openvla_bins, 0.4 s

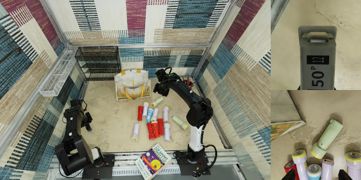R 187 25 898, -6 38 92, 94 34 -8, 60. L -347 235 813, -10 49 86, 82 -45 35, 32. Camera 880, -2 -63 -78

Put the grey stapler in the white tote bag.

133 138 156 96 162 188 167 174 59 108 155 159 184 0
